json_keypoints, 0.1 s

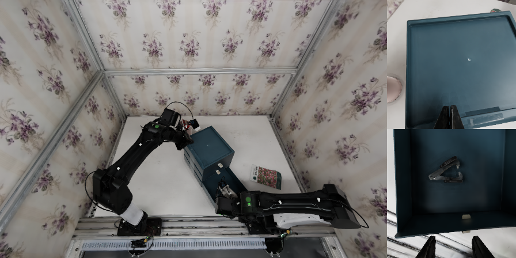R 84 -126 92, 39 3 -92, 49 -85 18, 38. L 327 57 251, 25 -65 -72, -93 -37 2, 0. Camera -133 49 889, 65 0 -76, -1 -100 0
{"right": {"points": [37.2, -129.8, 202.2, 69.5, -101.4, 86.5, 97.7, -150.7, 96.6]}, "left": {"points": [297.1, 135.1, 337.1, 317.6, 53.3, 251.2, 336.2, 60.7, 250.9]}}

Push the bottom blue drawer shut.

{"right": {"points": [37.1, -134.2, 200.5, 68.0, -108.5, 83.6, 96.9, -158.7, 95.1]}, "left": {"points": [297.1, 135.1, 337.2, 317.7, 53.3, 251.3, 336.2, 60.7, 250.9]}}
